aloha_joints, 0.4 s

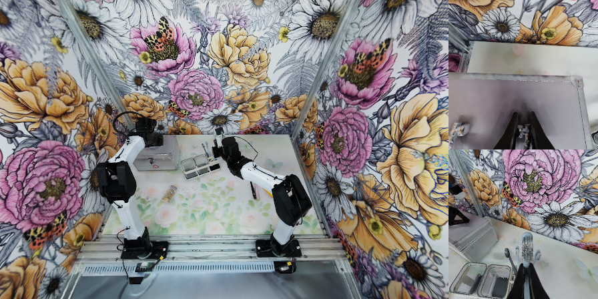R joints 35 98 69 14 8 3, 448 -17 263, 86 44 -26, 45 -89 -1, 7. L joints 3 116 101 -36 1 0, 537 326 175, 63 1 -78, 4 -100 2, 17. Camera -149 -51 902, 65 -1 -76, -1 -100 0
[0.049, 2.019, 1.759, -0.633, 0.016, 0.000, 0.19, 0.615, 1.715, 1.212, 0.236, 0.134, 0.051, 0.07]

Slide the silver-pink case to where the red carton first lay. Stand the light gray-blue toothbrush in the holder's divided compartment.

[0.065, 2.073, 1.936, -0.843, -0.006, -0.013, 0.00, 0.600, 1.782, 1.336, 0.282, 0.148, 0.056, 0.00]
